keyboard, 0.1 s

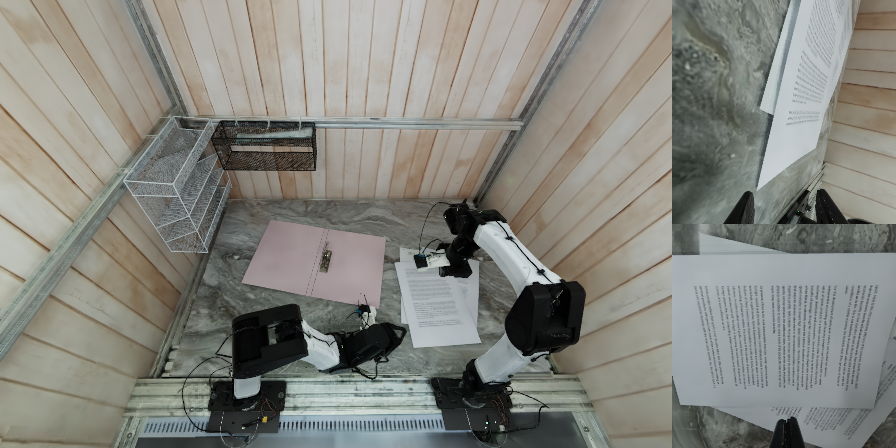R 331 733 421, -8 100 -2, -6 1 100, 0. L 190 826 272, 78 47 41, 41 -88 23, 38. Camera 876, 0 76 65, 100 -1 0

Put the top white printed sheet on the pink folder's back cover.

R> d13 f8 w2 L> x1
